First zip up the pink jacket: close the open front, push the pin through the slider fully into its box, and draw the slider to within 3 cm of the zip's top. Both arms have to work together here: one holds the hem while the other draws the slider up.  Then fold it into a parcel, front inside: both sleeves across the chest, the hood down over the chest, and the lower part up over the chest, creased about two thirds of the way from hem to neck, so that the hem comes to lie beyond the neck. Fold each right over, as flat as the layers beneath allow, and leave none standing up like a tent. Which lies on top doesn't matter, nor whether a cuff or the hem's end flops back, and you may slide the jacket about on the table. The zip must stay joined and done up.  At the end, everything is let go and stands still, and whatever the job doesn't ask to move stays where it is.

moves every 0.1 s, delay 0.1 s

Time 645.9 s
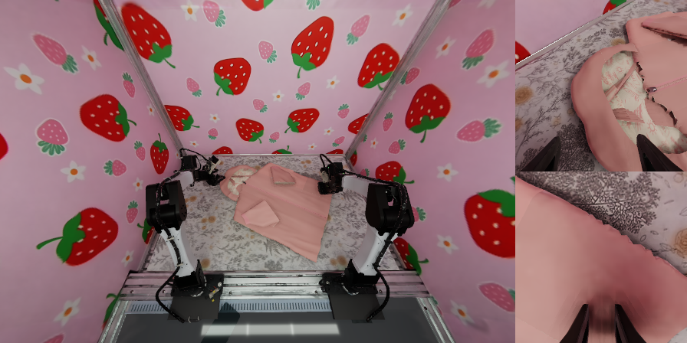C551 R595697381495592538600501510025 L450678395559558555569498428073

R485508520496500499500
R487509516495501499500
R486509519496500499500
R486509516496500499500
R488509511496500499500
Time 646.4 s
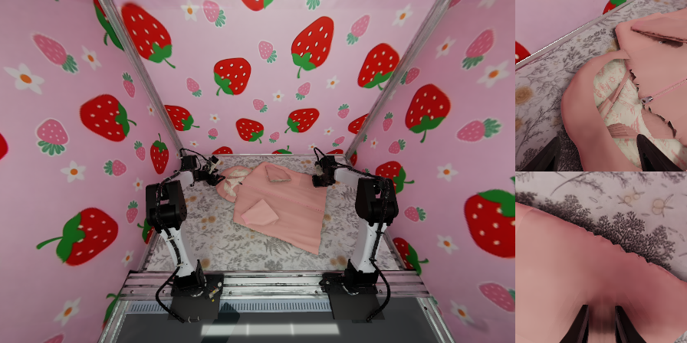C551 R591697392495592538600501510025 L450678395559558555569498428073

R490509508496500499500
R491509506496500499500
R491509506497500499500
R491509506497500499500
R490509506497500499500
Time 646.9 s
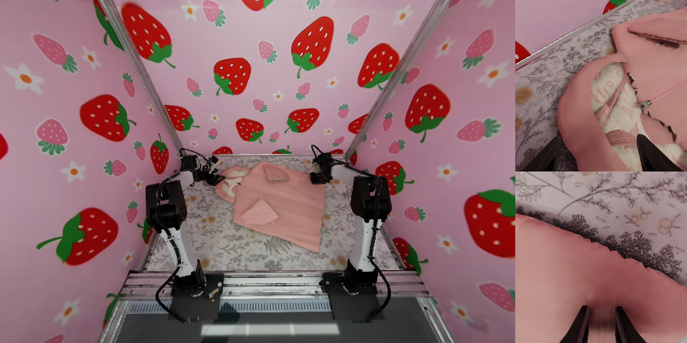C551 R589697395495593537600501509025 L450678395559558555569498428073

R490509507497500499500
R492509504497500499500
R493510501497500499500
R495510499497500499500
R495510499497500499500
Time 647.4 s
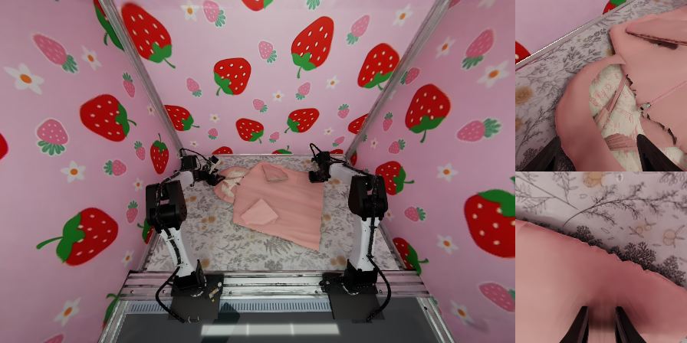C551 R588697397495593537600501509025 L450678395559558555569498428073

R495510499497500499500
R495510499497500499500
R495509498497500499500
R496509496497499499500
R497509496497499499500
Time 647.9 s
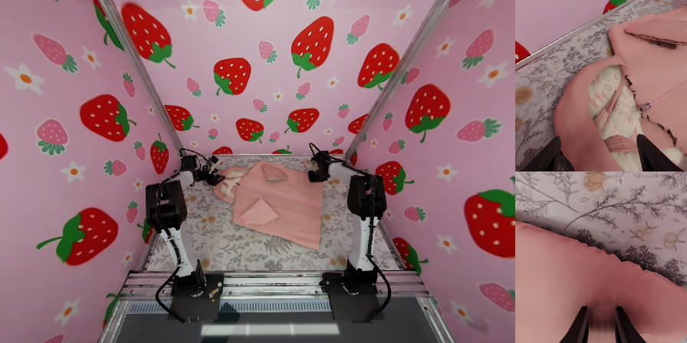C551 R588697398496593537600500509025 L450678395559558555569498428073

R497509496
R497509496
R497509495
R497509495
R497510495 L499514503
R497512495 L497525506
R498512495 L496533508500499500500
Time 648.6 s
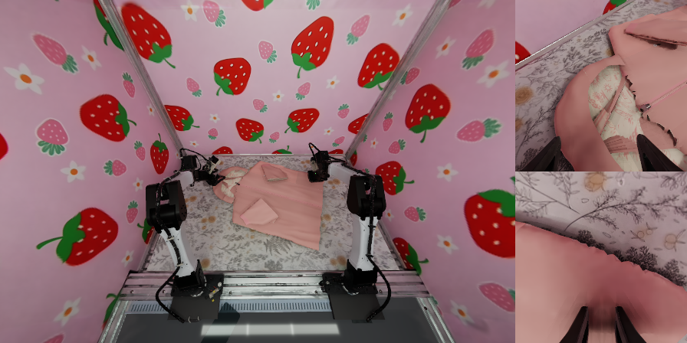C551 R587697398497593537600500509025 L450680396559558556569499428073

R498513495 L496536507
R497514495 L497531505
R497516495 L497524504
R498517495 L497519503
R497517495 L498516502
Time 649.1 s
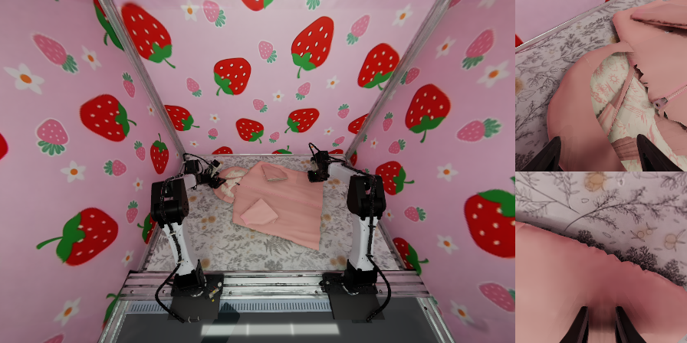C551 R587697398497593537600500509025 L449689397559558555569498428073

R497516495 L498516501
R497517495 L498516501
R498517495 L498518500
R498517495 L498519500
R498517495497499500500 L498520499
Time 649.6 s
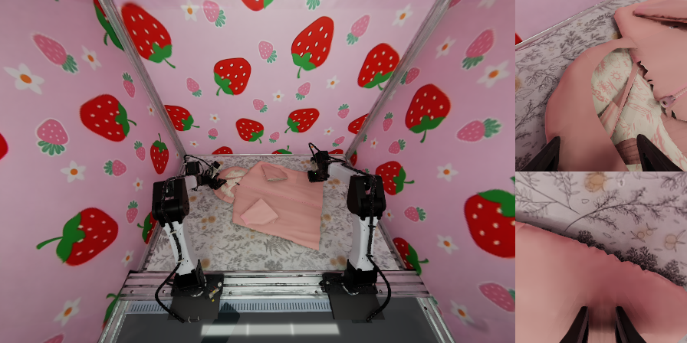C551 R587697398497593538600500509025 L449692397559558556569499428073

R498517495497499500500 L498516499
R498517495497499500500 L498513499
R498517495497499500500 L498510500
R498517495497499500500 L498509500
R498517495497499500500 L498510500
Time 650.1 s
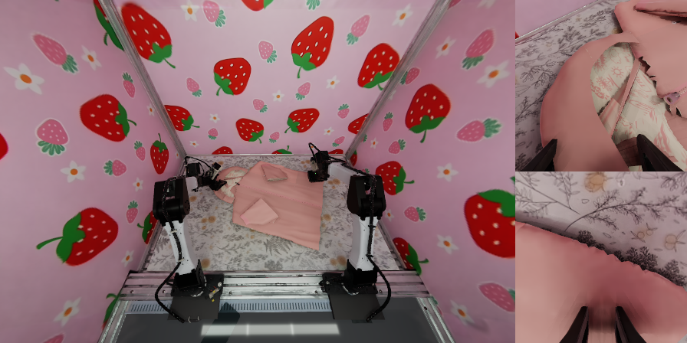C551 R587697398497593538600500509025 L449694397559558556569499428073

R498517495497499500500 L498509499
R498517495497499500500 L498506499
R498517495497499500500 L499502499
R498517495497499500500
R498517495497499500500
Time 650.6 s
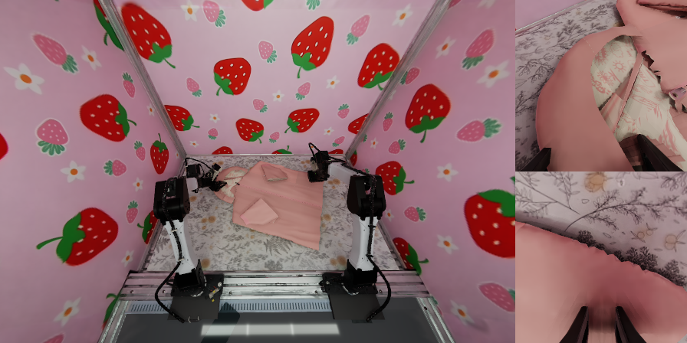C551 R587697398497593538600500509025 L449696397559558556570498428073

R498517495497499500500
R498517495497499500500 L500500500500499500493
R498517494497499500500 L500500500500499500493
R498517495497499500500 L500499500500499500495
R498517494497499500500
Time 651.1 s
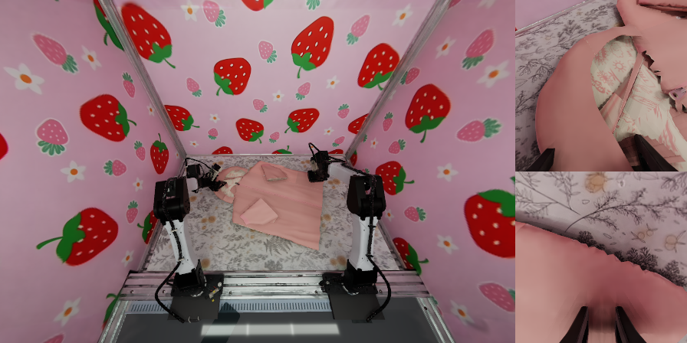C551 R587697398497593538600500509025 L449696397559558556570498429067

R498517494497499500500
R498517494497499500500
R498517494497499500500 L500499500499500500491
R498517494497499500500 L500499500499500500491
R499517493496500500500 L500500500499500501495
R499517493496500500500
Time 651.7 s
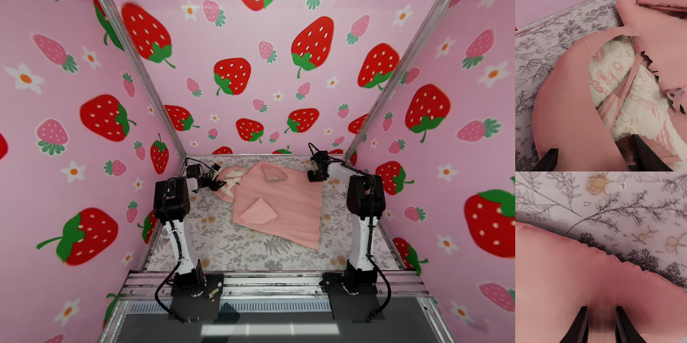C551 R587697398497592538600500509025 L449696397559558556570498429062

R499517493496500500500
R499517493496499500500
R499517493496499500500 L500500500499500501489
R499517493496499500500
R499517493496500500500
R499517493496499500500
R499517493496499500500
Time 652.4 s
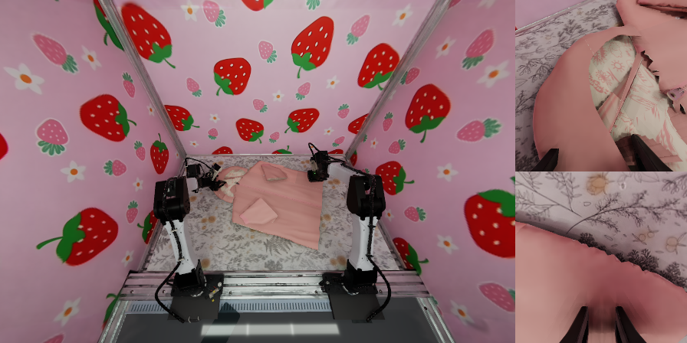C551 R587697398497592538600500509025 L449696397559558556570497429061

R499517493496499500500
R499517493496499500500
R499517493496499500500
R499517493496499500500
R499517493496499500500
R499517493496499500500
R499517493496499500500
R499517493496499500500
R499517493496499500500
R499517493496499500500
R499517493496499500500
R499517493496499500500
R499517493496499500500
R499517493496499500500
R499517493496499500500
R499517493496499500500
R499517493496500500500
R499517493496500500500
R499517493496499500500
R499517493496499500500
R499517492496499500500
R499517493496499500500
R499517493496499500500
R499517492496499500500
R499517493496499500500
R499517493496499500500
R499517493496499500500
R499517492496499500500
R499517493496499500500 L500499500
R499517493496499500500
R499517492496499500500 L500498500
R499517493496499500500 L500498500
R499517493496499500500 L500497500
R499517493496499500500 L500497500
R499517492496499500500 L500497500
R499517493496499500500 L500497500
R499517493496499500500 L500497500
R499517493496499500500 L500497500
R499517492496499500500 L500497500
R499517493496499500500 L500497500
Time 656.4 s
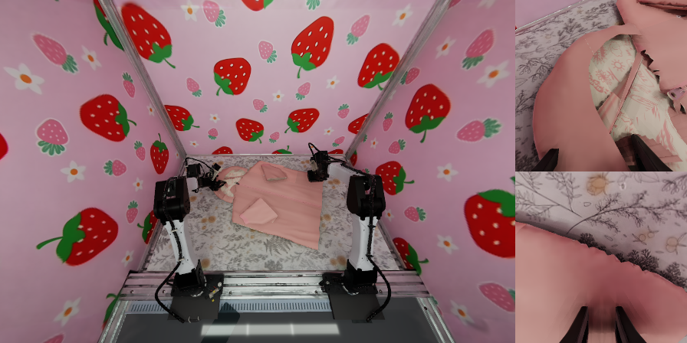C551 R587697398497592538600500509025 L449696397558559556570498429061

R499517492496499500500 L500498500
R500517492496499500500 L500498500
R500517492496499500500 L500498501
R500517492496499500500 L500498501
R500517492496499500500 L501498501
R499517492496499500500 L501498501
R500517492496499500500 L500498501
R500517492496499500500 L500498501
R500517492496499500500 L501498501
R500517492496499500500 L501498501
R499517492496499500500 L500498501
R500517492496499500500 L500498501
R500517492496499500500 L500498501
R500517492496499500500 L501498501
R500517492496499500500 L501498501
R500517492496499500500
R500517492496499500500
R500517492496499500500
R500517492496499500500
R500517492496499500500 L502494500504500507490
R500517492496499500500 L503490500506500514490
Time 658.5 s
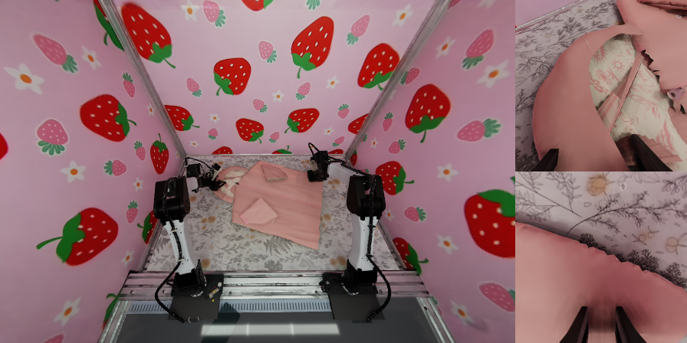C551 R587697399497592538600500509025 L449695397557560556571499429061

R500517492496499500500 L502483499508500521490
R500517492496499500500 L503479499509500525490
R500517492496499500500 L505478499509500526490
R500517492496499500500 L506478498509500527490
R500517492496500500500 L507481498509500527490
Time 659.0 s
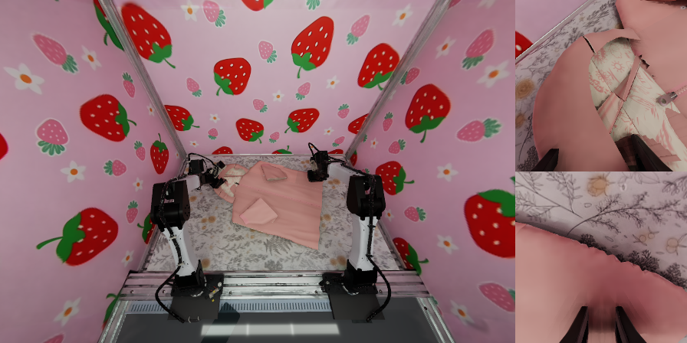C551 R587697399497592539600500509025 L451685396541567561568522430061

R500517492496500500500 L507483497509500528490
R500517492496499500500 L508485497509501528490
R500517492496499500500 L508486497509501528490
R500517492496499500500 L510487496509501529490
R500517491496499500500 L511488495509501529490
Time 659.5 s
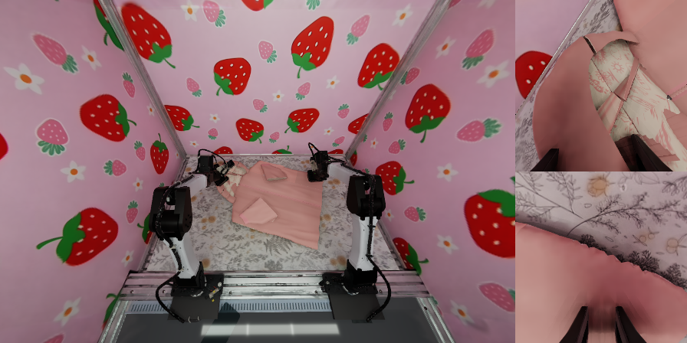C551 R587697399497592539600500509025 L456677395520571568557548433061

R500517491496499500500 L512490495509501529490
R500517491496499500500 L512491495509501529490
R500517491496499500500 L513492494509501530490
R500517491496499500500 L515492494509501530490
R500517492496499500500 L516493494509502530490
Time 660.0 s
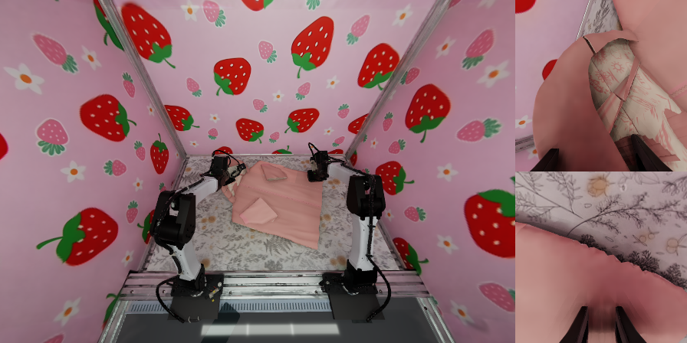C551 R587697399497592539600500509025 L464671392498566575538570439061

R500517492496499500500 L516494494508502530490
R500517491496499500500 L517495493508502530490
R500517491496499500500 L518496492508502530490
R500517491496499500500 L520499492508501530490
R500517491495499500500 L520502492508501530490
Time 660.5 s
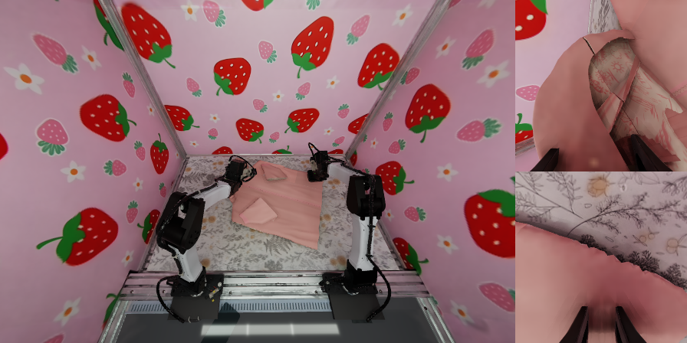C551 R587697399497592539600500509025 L472667390480554582512584448061

R500517491496499500500 L520506493507501531490
R500517491496499500500 L519512494507500531490
R500517491496499500500 L518516494507499530490
R500517491495499500500 L519516493507499530490
R500517491495499500500 L518516493507499528490
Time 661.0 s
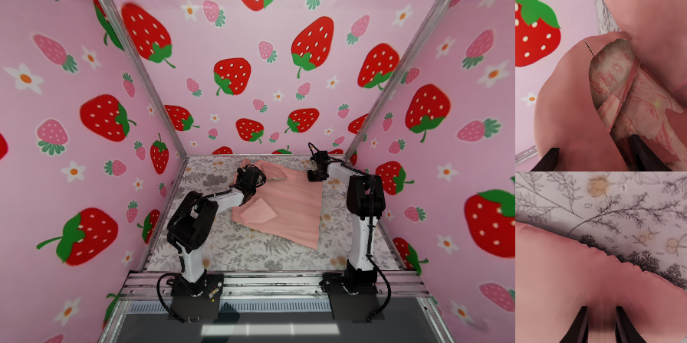C551 R587697399497592539600500509025 L481666387467536587483588457061

R500517491496499500500 L516515494506499525490
R500517491496499500500 L513514494505499522490
R500517491495499500500 L508512496503499516490
R500517491495499500500 L507512496503499513490
R500517491496499500500 L507514496503499512490
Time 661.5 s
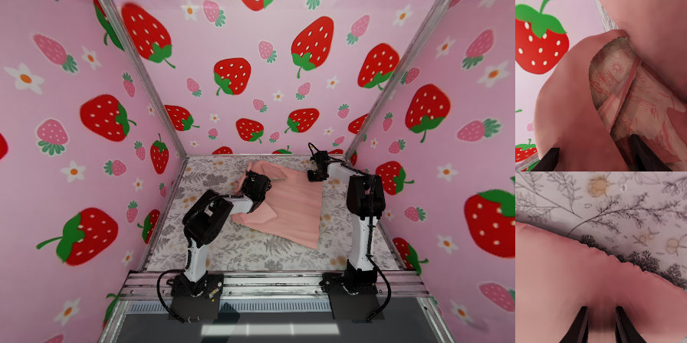C551 R587697399497592539600500509025 L486668386460521589461584462061

R500517491495499500500 L508516495503499512490
R500517491495499500500 L508516494503499511490
R500517491495499500500 L508515494503499511490
R500517491495499500500 L506514495503499509490
R501517491495499500500 L504514495502499506490
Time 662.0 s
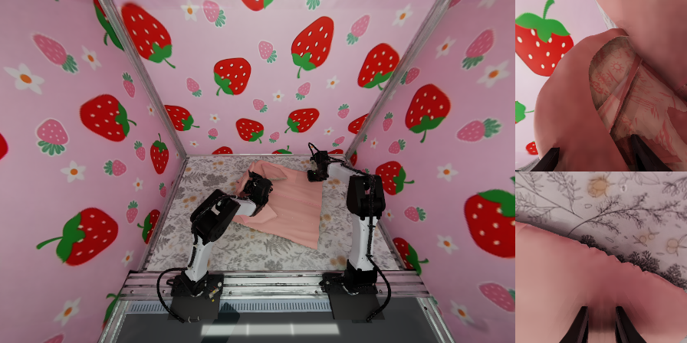C551 R587697399497592539600500509025 L490669385458514590451580465061

R501517491495500500500 L501512496502499504490
R501517491495499500500 L500512496
R500517491495499500500 L500513496
R500517491495499500500 L500514496
R500517491495499500500 L499512496
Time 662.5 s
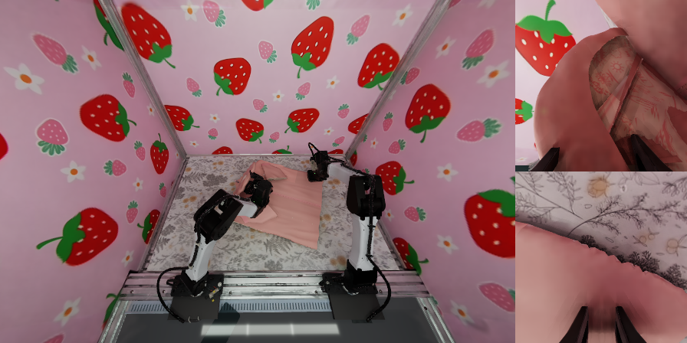C551 R587697399497592539600500509025 L490670385458512590449579466061

R501517491495499500500 L499508497
R501517491495499500500 L498504498
R501517491495499500500 L498503499
R501517491495500500500 L498503499
R501517491495500500500 L498503499
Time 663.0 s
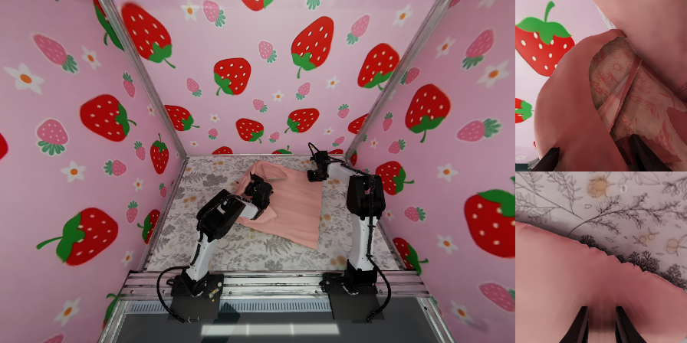C551 R587697399497592539600500509025 L490672384458511590450580467061

R501517491495500500500 L498502499
R500517491495499500500 L498502499
R500517491495499500500
R500517491495499500500
R501517491495499500500 L501501499499499500514
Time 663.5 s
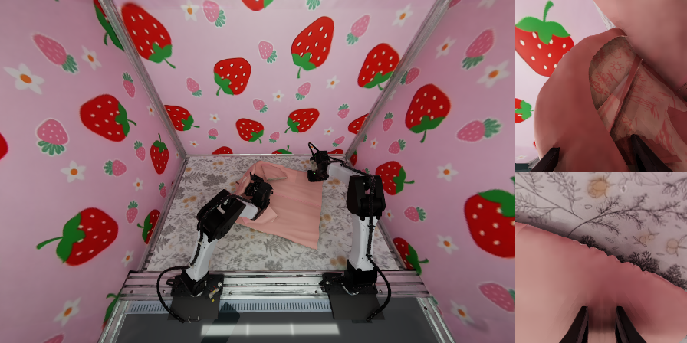C551 R587697399497592539600500509025 L490672384458511590450580467061

R501517491495499500500 L504501498499499500514
R501517491495499500500 L511500496496500493511
R501517490495499500500 L519498496495501484500
R501517491495500500500 L526492496495501477500
R501517491495500500500 L529483495496500472500
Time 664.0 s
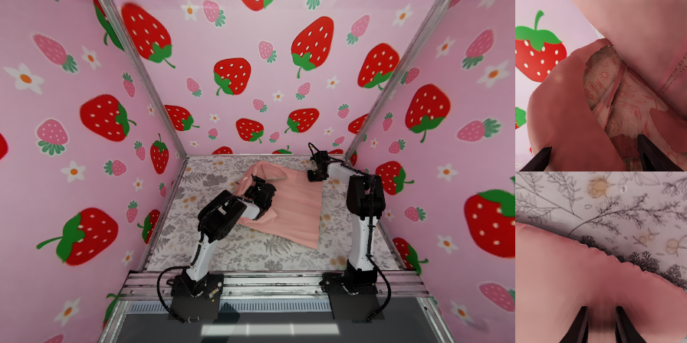C551 R587697399497592539600500509025 L493676382457519588453578460074

R501517491495499500500 L530477494496500470500
R500517491495499500500 L530479492495500469500
R500517491495499500500 L527480491494500471500
R501517491495499500500 L525481490493500472500
R501517491495499500500 L524478490493500473500
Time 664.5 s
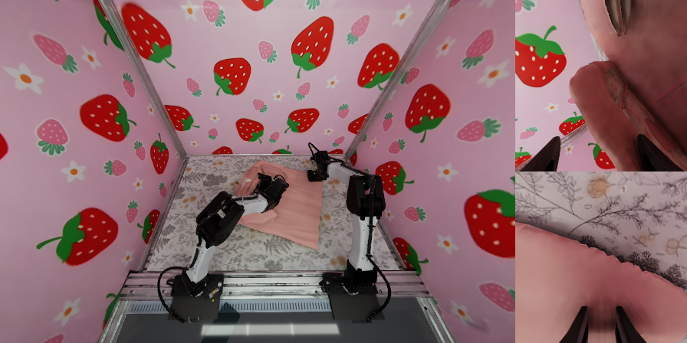C551 R587697399497592539600500509025 L505672380464538585479586453074

R501517491495499500500 L525474490494500472500
R501517491495500500500 L526471490494500472500
R501517491495500500500 L527469489494500472500
R501517491495499500500 L520473492496500478500
R501517490495499500500 L512477493498500483500
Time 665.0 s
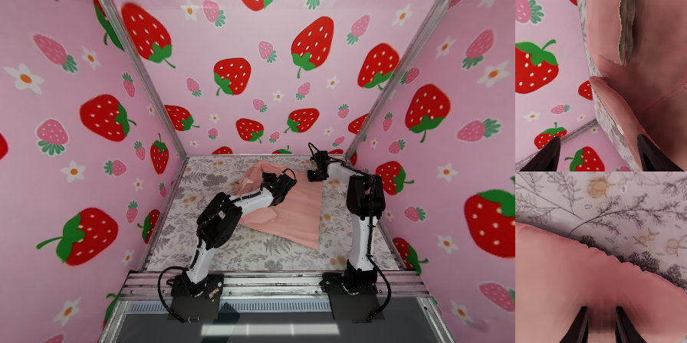C551 R587697399497592539600500509025 L513668378473550582498585447074

R501517491495499500500 L505481495499500488500
R501517491495500500500 L504480498500500490500
R501517491495500500500 L504478499501501491500
R501517491495499500500 L505477500502501491500
R501517491495499500500 L504478501503500492500
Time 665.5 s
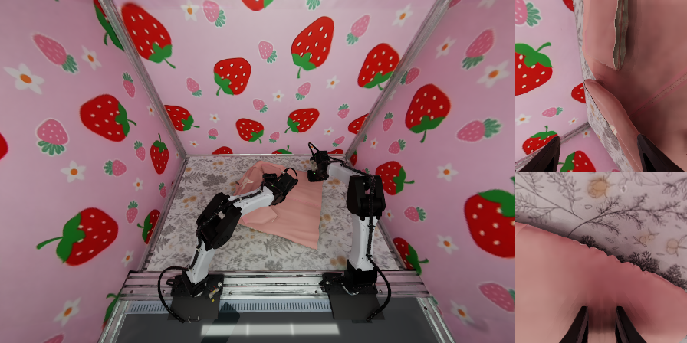C551 R587697399497592539600500509025 L513668376475554581502583445074

R501517491495499500500 L503483502503500494500
R501517491495500500500 L502493502501500497500
R501517491495500500500
R501517491495499500500 L500503501
R500517491495499500500 L500503500
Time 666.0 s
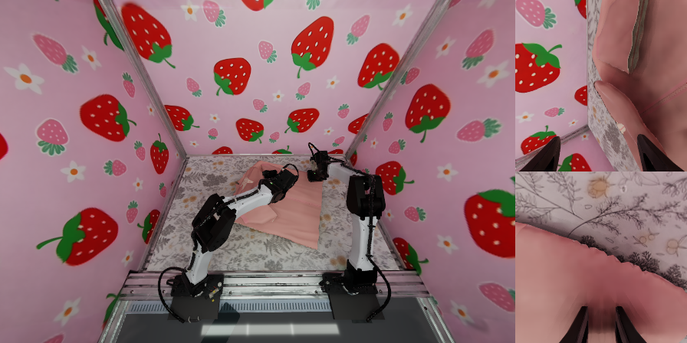C551 R587697399497592539600500509025 L515663376479553582507584447074

R501517491495499500500 L500503500
R501517491495499500500 L500503500
R501517491495499500500 L499503501
R501517491495499500500 L499502501
R501517491495500500500 L500502500
R501517491495500500500 L501502500
R501517491495500500500 L500502500
R501517491495499500500 L499503501
R501517491495499500500 L499503500
R500517491495499500500 L500503500
R501517491495499500500 L500503500
R501517491495499500500 L500503500
R501517491495500500500 L499503500
R501517491495500500500 L492507502496498495485
R501517491495499500500 L484510505492496490485
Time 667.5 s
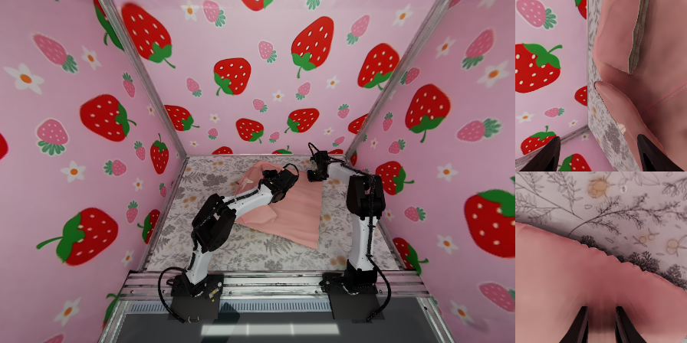C551 R587697399497592539600500509025 L514663376479554581508584446064

R501517491495499500500 L479513506488495484475
R501517491495499500500 L475512507487494481484
R501517491495499500500 L477509506486495478475
R501517491495499500500 L481505503487495476483
R501517491495499500500 L483502502487496475475
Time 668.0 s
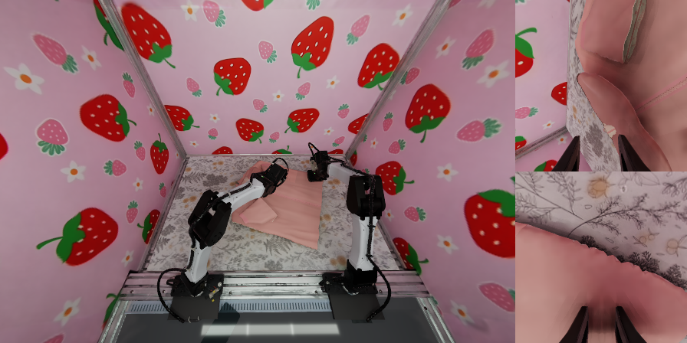C551 R587697399497592539600500509026 L503672380484571569528570434025

R501517491495500500500 L483498501488495475484
R501517491495500500500 L488503500489496476491
R501517491495500500500 L494509498489496477500
R501517491495499500500 L499516496490497478500
R501517491495499500500 L500522495489497478500
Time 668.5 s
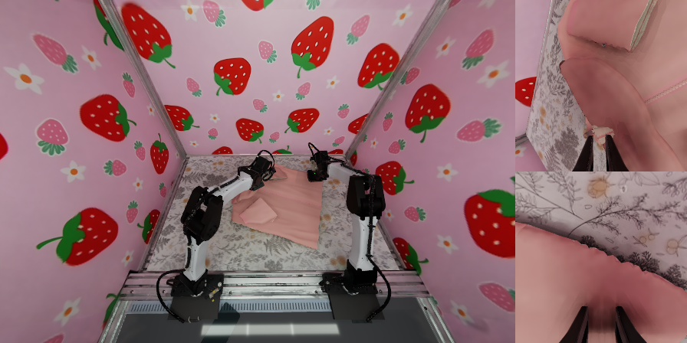C551 R587697399497592539600500509026 L497676382497582557549551429013

R501517491495499500500 L503524494490497481500
R501517491495500500500 L507522495491497483500
R501517490495499500500 L510523496492497485500
R501517490495499500500 L511527495492497486500
R500504493495499500500 L508527495494497490500
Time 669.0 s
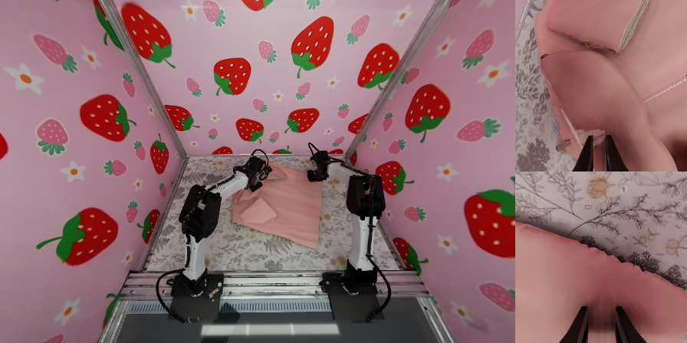C551 R587697399496592539600500509026 L499682381509586550558536427013

R500491495495500500500 L504525496496498493500
R500479497495500500500 L501522498497498496500
R500467499497499500500 L501520499498499496500
R509461491 L501516499499499497500
R519461482503500500500 L500512498499500497500
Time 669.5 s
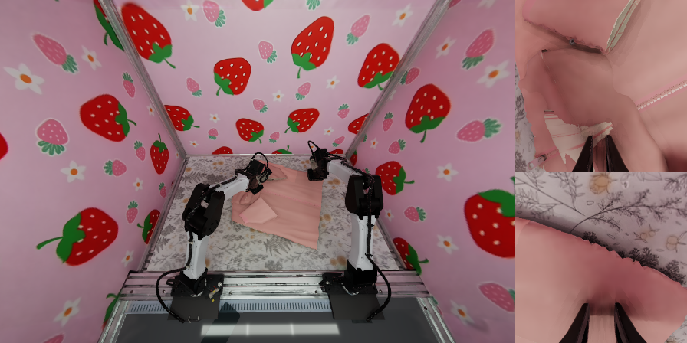C551 R586694397497595532600500509026 L500688380511587548561532427013

R525463474504500501500 L500509499
R530454473508499501500 L502500498
R534446480512499501500 L504492497
R531448483513499501500 L505487496
R529450484513498501500 L508480496
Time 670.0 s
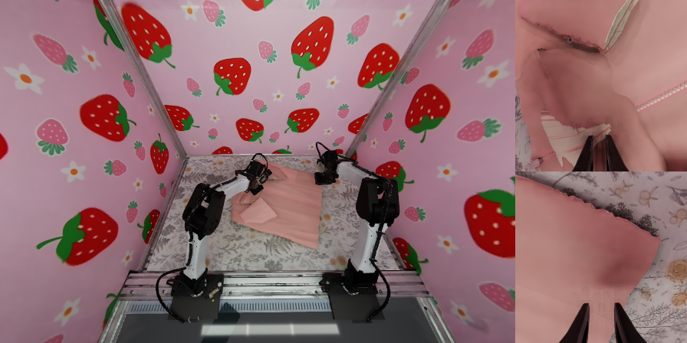C551 R596687385497595531600501507026 L500688380511587547561531427013

R527454482512497500500 L509474496
R527457482511497500500 L509472496
R528457480512497500500 L520479486501496495508
R529456478512497500500 L530485478504492492508
R527458478511497500500 L535489473505490490505
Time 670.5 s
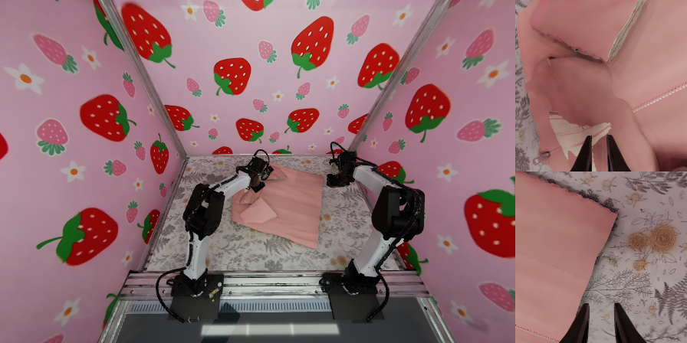C551 R606679375497593535600501507026 L505683379512587547564530429020

R527458478511497500500 L536488472507487488510
R526460475510496500500 L535484478510485487510
R524464472509496500500 L531482483511483486506
R525464470509496500500 L533482483511483486509
R524463470509496500500 L533483483511482485509
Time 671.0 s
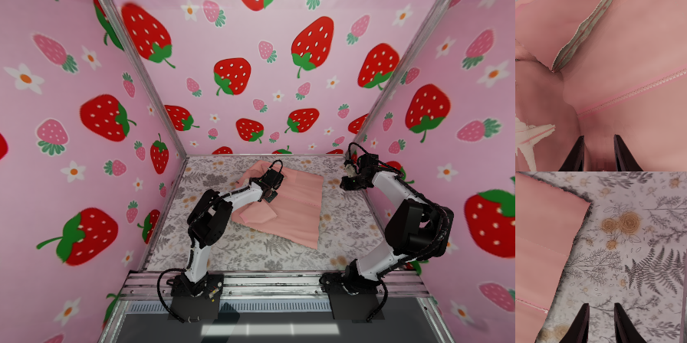C551 R617669366496591541600501506026 L520685367513583554574527439033

R523465471508496500500 L531483483511483486506
R514472480507496500500 L531485481510483486510
R504480488506496500500 L531487481510482486510
R498485494505496500500 L528490483509482487506
R497486496505496500500 L530493482509482487510
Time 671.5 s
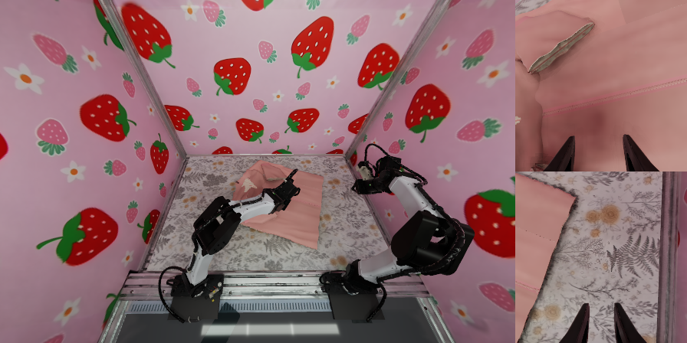C551 R624664359495590544600502506026 L534682358514576564586522455047

R498485497505497499500 L531497483509482487509
R499485498506497499500 L530498484509482488505
R499486498505498499500 L530498483509482488510
R500490499504499499500 L529497483509482488510
R500495501 L525497484508483490506
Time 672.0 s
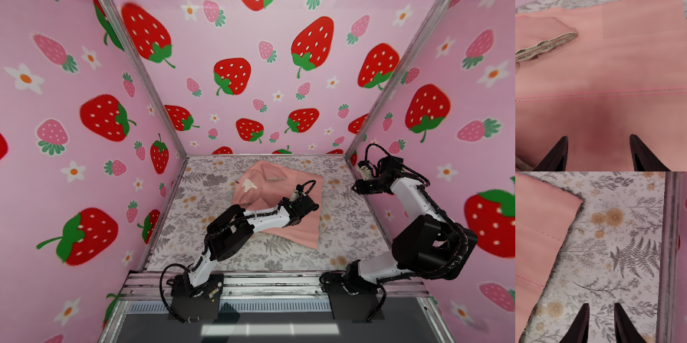C551 R623660358494588547600501510026 L549681349513567573595512472064

L513499489505486494500
R501501501 L508501491504488496509
R501501501 L505502492504489497509
R501501501 L506502492504490497506
R502500502 L505503492504491498500
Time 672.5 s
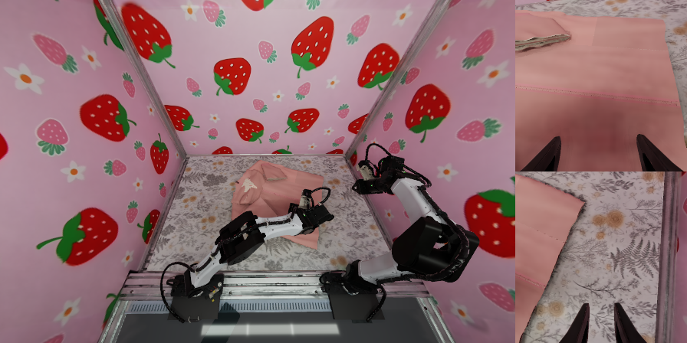C551 R622660358494588547599501510026 L558681345509562578599503485073

R502500502 L504503491503493499500
R502500502 L502503493503494500500
L500503494503494501500
L500503495503495501500
L501503494502495501500
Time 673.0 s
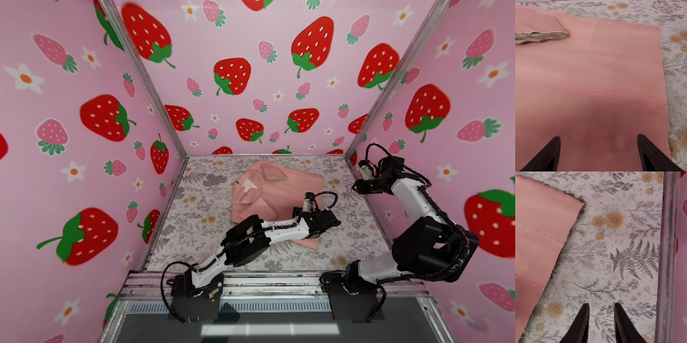C551 R623660359495587548599501510026 L561681342508560580600500491074

L500503494502496502500
L498503496502497502500
L495503498502498503500
L494504499501498504500
L494504499501498504500
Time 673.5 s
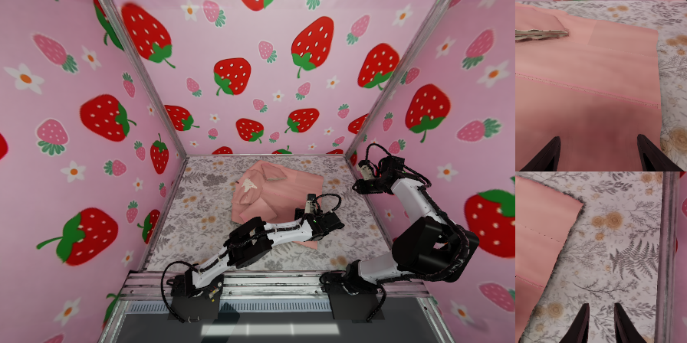C551 R623660359495587548600501510026 L562681342507559580600498493074

L494504499501498504500
L495503499501499503500
L497502499
hold
hold
